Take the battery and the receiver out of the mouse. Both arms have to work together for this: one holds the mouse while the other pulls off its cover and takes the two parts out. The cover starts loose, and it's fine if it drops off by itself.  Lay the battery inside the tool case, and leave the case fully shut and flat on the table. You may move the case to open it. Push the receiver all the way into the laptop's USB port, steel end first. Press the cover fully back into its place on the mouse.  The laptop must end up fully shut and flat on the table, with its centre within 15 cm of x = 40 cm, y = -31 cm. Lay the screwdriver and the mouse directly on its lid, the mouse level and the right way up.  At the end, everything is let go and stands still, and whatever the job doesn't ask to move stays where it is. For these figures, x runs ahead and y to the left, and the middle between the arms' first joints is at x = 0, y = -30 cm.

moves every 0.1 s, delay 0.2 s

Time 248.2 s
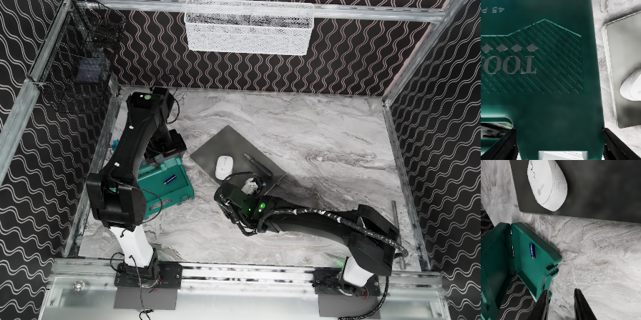C562 R493721337456573552547568445025 L450707359505599491590499544074

R513493497502498502500 L516532493510500505500
R506494498502498501500 L514536498512500505500
R504494498502498501500 L512538502513500505500
R504494498502498502500 L509536506515500505500
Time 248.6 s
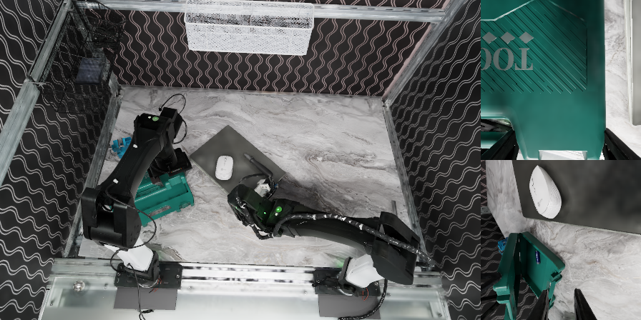C562 R499719335455572554546570445025 L454715348503599490590501544074

R504494498502498502500 L507533510516499504500
R503494498 L505527514515499504500
R500494500 L504522516514499503500
R499496500 L503516518513499503500
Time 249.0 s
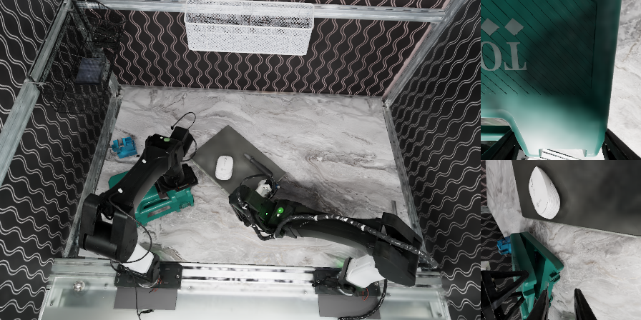C562 R500719335455572554546570446025 L457724342501600493590503544074

L502513519513499502500
L501509520512499502500
L501506521512499501500
L500504522511499501500
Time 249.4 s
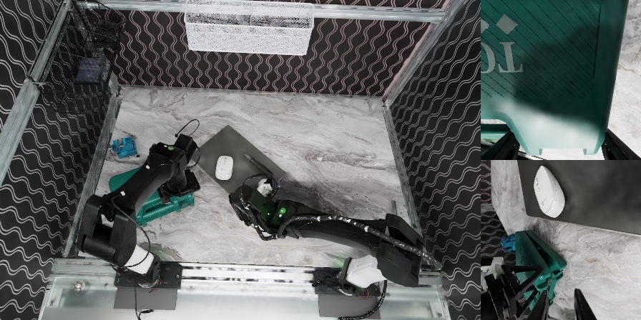C562 R500717335453570554546572447025 L458730340499600496590503544074

L500503522511499502500
L501503521511500502500
L501503521511500501500
L500503522511499501500
L501502521511500501500
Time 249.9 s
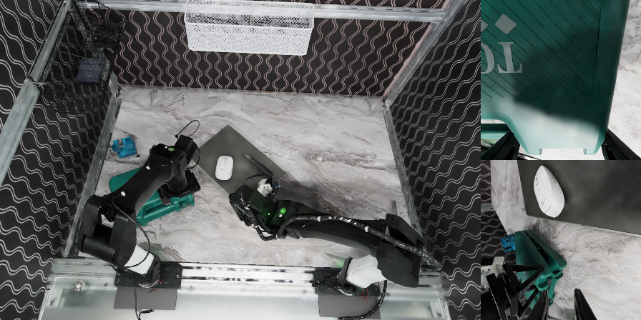C562 R500717335453570554546572447025 L458730340499600496590503544074

L501501521510500501500
L501501521510500501500
L501500521509500500500
L501500520509500500500
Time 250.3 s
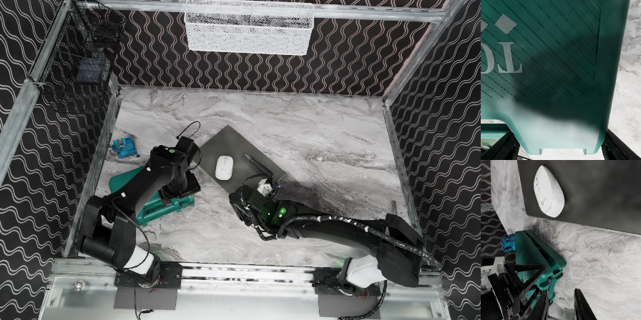C562 R500717335453570554546572447025 L458731340498600497590503544074

L502500520509500500500
L502500520509500500500
L502500518508501500500
L502500515507501500500
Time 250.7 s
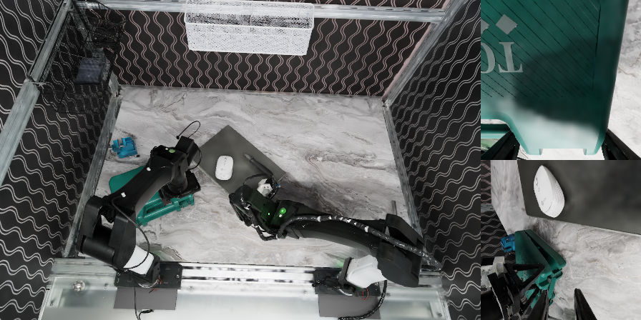C562 R500717335453570554546572447025 L458731341497600499589503545074

L502500513506501499500
L502500512505501499500
L503499510504501499500
L503499508503501499500
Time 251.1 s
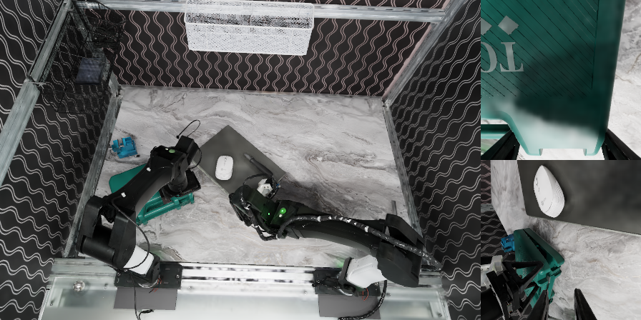C562 R500717335453570554546572447025 L458731343497600502589502545074

L503499507502501499500
L503499506
L503499505
L503499503
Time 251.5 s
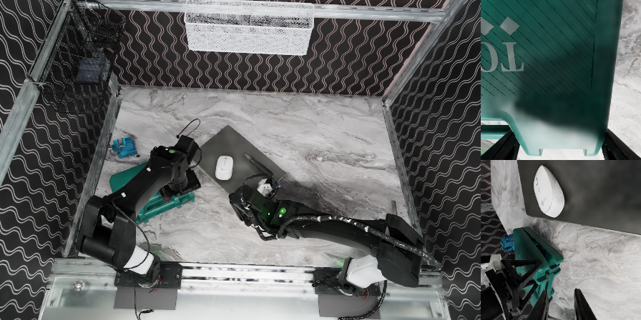C562 R500717335453570554546572447025 L458731344496600504589502545074

L503499502
L502499501
L502499501
L502499500
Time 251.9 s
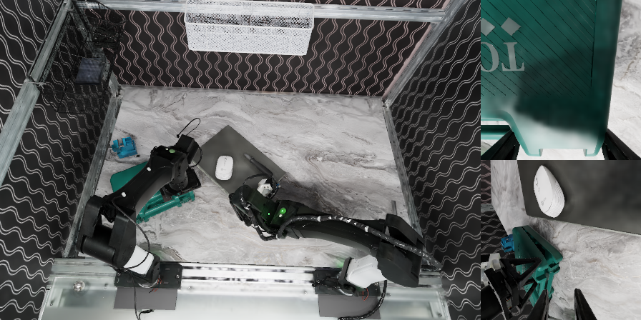C562 R500717335453570554546572447025 L458731345496600505589501545074

L502500499
L501500498
L501500498
L501500498
